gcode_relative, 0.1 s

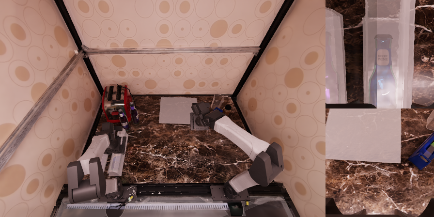R 317 -152 150, 55 -1 -84, 1 -100 1, 50. L 209 341 36, 24 -2 -97, 0 -100 2, 74. Camera -125 62 876, 64 -1 -77, -1 -100 0

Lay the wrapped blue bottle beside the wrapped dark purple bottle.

T1 G91 G1 X8.5 Y9.8 Z-6.3 A0.0 B-0.5 C-0.2 S49.8
T2 G91 G1 X1.0 Y0.2 Z4.5 A0.1 B-1.4 C0.0 S74.0
